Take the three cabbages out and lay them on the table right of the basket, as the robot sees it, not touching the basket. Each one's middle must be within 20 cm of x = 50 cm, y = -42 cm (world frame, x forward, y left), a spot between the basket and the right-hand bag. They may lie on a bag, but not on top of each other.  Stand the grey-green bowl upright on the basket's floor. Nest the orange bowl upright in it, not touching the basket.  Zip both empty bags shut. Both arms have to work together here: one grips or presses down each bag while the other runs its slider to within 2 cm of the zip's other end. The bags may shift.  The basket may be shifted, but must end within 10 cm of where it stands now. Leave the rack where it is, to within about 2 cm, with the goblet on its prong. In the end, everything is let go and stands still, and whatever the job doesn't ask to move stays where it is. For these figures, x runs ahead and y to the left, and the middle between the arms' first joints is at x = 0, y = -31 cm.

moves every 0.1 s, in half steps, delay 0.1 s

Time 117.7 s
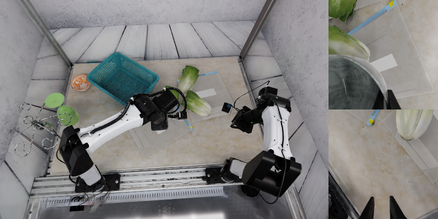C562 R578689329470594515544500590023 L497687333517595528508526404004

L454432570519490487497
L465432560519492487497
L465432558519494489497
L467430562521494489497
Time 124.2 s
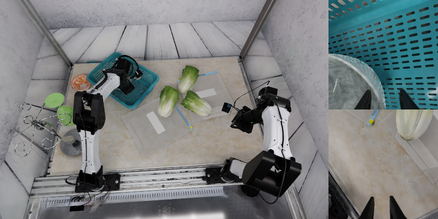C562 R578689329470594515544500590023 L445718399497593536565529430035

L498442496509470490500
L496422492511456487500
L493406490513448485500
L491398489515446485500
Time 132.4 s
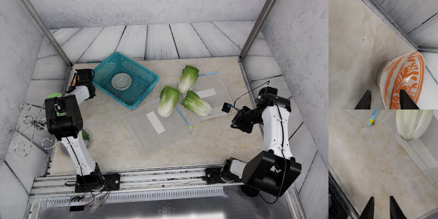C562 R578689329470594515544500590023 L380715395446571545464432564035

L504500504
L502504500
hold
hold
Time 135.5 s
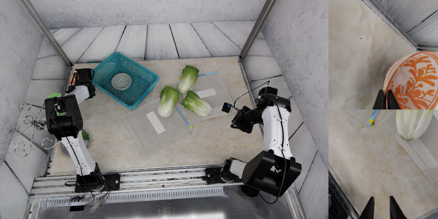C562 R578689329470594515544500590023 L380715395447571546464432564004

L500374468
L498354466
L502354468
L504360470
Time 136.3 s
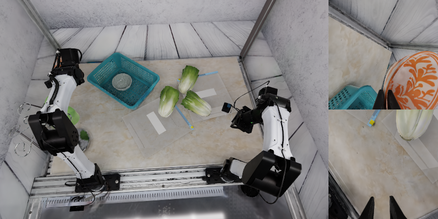C562 R578689329470594515544500590023 L384674390447568550466429561004

L601500493470522492497
L594516499472520492497
L590534507472520492497
L591554513470520492497
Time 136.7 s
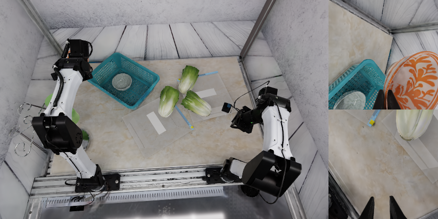C562 R578689329470594515544500590023 L399666390453572552472433569004

L566558510472514492497
L569554512474514493497
L575546512476514493497
L589542519476518493497
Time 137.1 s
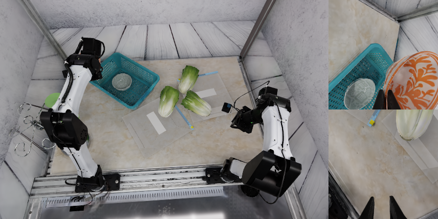C562 R578689329470594515544500590023 L410669392458576549477439576004

L571544512478514493497
L572558508476516493497
L572570506472518492497
L579574512472520492497
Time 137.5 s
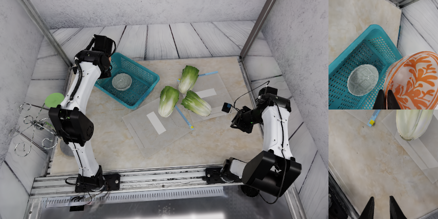C562 R578689329470594515544500590023 L422670394463579549482442580004

L581590514470520492497
L580602508470520492497
L556592501472514494497
L538600498474512497497
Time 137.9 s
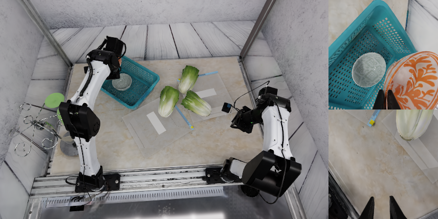C562 R578689329470594515544500590023 L432677397469583546488448585004

L530610498474510497497
L524600497476508497497
L522610499476510497497
L520610499478510497497
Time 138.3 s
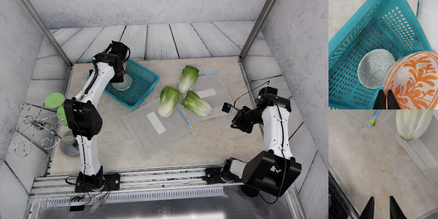C562 R578689329470594515544500590023 L434686397471586542489453588004

L518608497478510497497
L516590497480510499497
L514584499482510497497
L512578497482508497497
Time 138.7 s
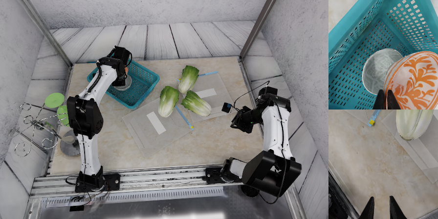C562 R578689329470594515544500590023 L435694397472587540491456589004

L512580495482508497497
L512578493480508499497
L511578491480508499497
L509578490480506499497
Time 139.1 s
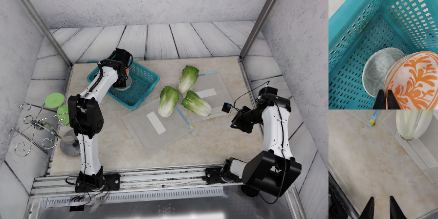C562 R578689329470594515544500590023 L436698398473588540492457590004

L507576488480506499497
L509576488480506499497
L509572488480506499497
L509566488480506499497
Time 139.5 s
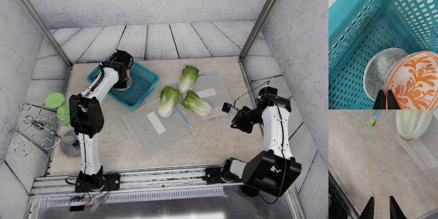C562 R578689329470594515544500590023 L436701398473588539493457590004

L509562486482506499497
L509558486482506499497
L507556486482506499497
L507552486482506499497
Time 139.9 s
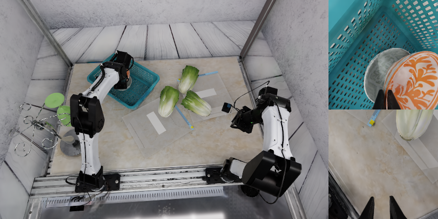C562 R578689329470594515544500590023 L436702398473588539493458591004

L507548486484504499497
L505532488488504499497
L501512490492502500497
L500502494
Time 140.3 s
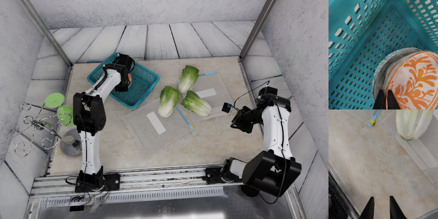C562 R578689329470594515544500590023 L437708397474591534495464593004

hold
hold
hold
hold
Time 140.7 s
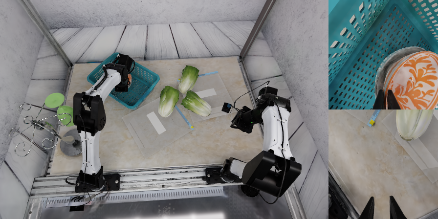C562 R578689329470594515544500590023 L437709396475591532495466594004

L498496502
L498496502
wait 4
L500498504
hold
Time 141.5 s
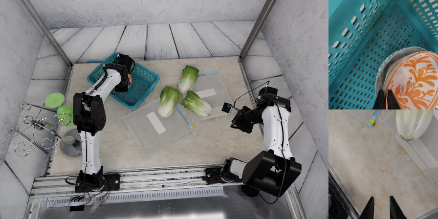C562 R578689329470594515544500590023 L437709396475591532495466594004

hold
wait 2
L500498502502500500515
L500498500502500500515
L500500500502500500512
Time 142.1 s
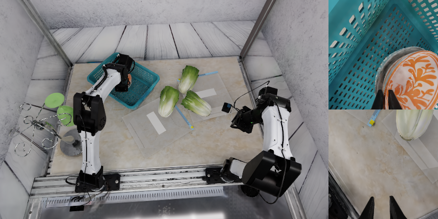C562 R578689329470594515544500590023 L437709396475591532495465594011

hold
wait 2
L505464482
L510428466
L515392453
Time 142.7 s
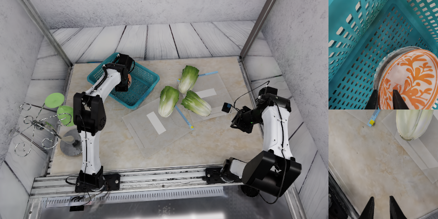C562 R578689329470594515544500590023 L437708396475591533495465594018

L519362445500500500500
L519350441
L514360433
L503414436488498501500
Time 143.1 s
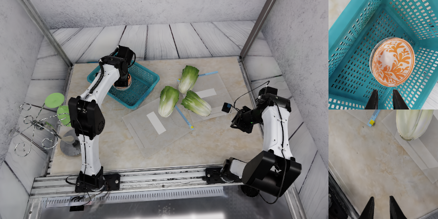C562 R578689329470594515544500590023 L441689393476589538496460592018

L497460446486498503500
L492492458484498503500
L494500466488498503500
L495498474492498502500
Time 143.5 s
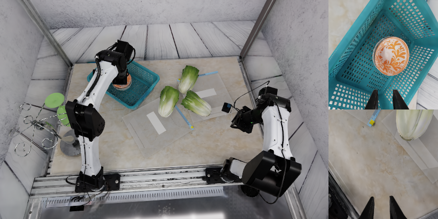C562 R578689329470594515544500590023 L442681389475590535496463593018

L497496480494498502500
L499494482
L499494488
L500492494
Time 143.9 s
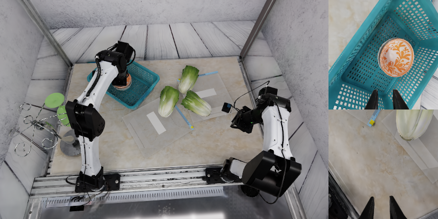C562 R578689329470594515544500590023 L441682386474591532496466594018

L500490498
L500490500
L500492502
L500496502
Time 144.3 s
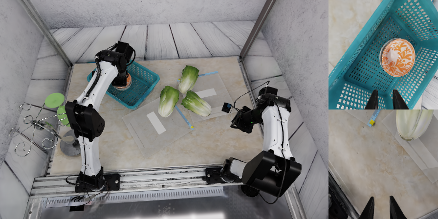C562 R578689329470594515544500590023 L441681386474591532496466594018

hold
hold
hold
hold
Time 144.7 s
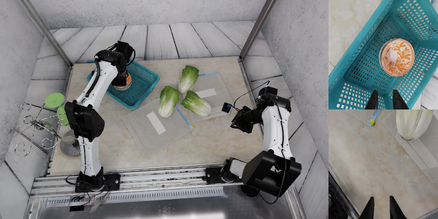C562 R578689329470594515544500590023 L441681386474591532496466594018

hold
hold
hold
hold
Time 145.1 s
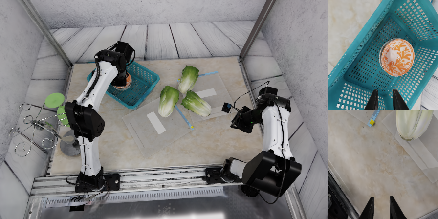C562 R578689329470594515544500590023 L441681386474591532496465594018

hold
hold
hold
hold
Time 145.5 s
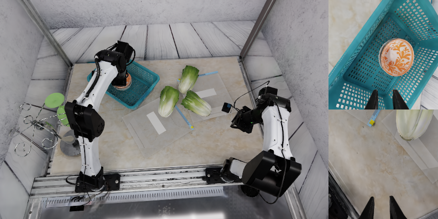C562 R578689329470594515544500590023 L441681386474591532495465594018

done
